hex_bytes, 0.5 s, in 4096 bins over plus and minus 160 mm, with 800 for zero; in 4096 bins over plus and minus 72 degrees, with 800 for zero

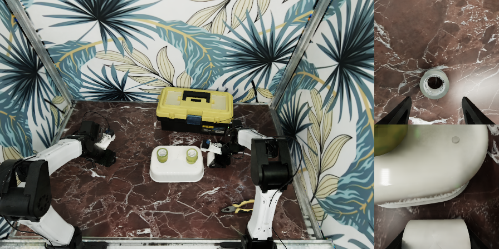R 136 865 487, -55 84 3, 11 3 99, 62. L -331 834 468, 11 95 30, 94 0 -34, 69. Camera 883, 2 78 62, 100 -3 0

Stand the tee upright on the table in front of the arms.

71C8AD63D59C7D8B566EA800800800800800800393
